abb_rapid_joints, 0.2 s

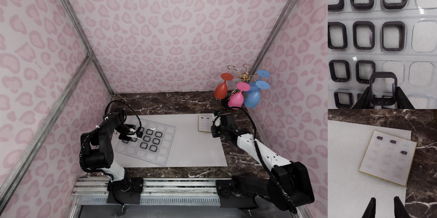R joints 14 71 42 -24 1 2, 315 -228 108, 57 12 -81, 21 -98 0, 27. L joints 9 93 58 -56 14 114, 270 301 62, 1 -25 -97, -96 25 -8, 37. Camera -117 36 887, 60 6 -79, 4 -100 -5
T_ROB_R: MoveAbsJ [14.0,71.5,41.6,-23.7,1.1,2.1], vmax, fine, tool0;
T_ROB_R: g_MoveTo 27.0;
T_ROB_L: MoveAbsJ [8.6,92.6,58.4,-56.1,14.1,113.8], vmax, fine, tool0;
T_ROB_L: g_MoveTo 36.8;

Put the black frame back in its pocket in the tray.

T_ROB_R: g_MoveTo 29.7;
T_ROB_L: MoveAbsJ [8.8,93.3,56.1,-54.4,14.7,114.1], vmax, fine, tool0;
T_ROB_L: g_MoveTo 0.0;
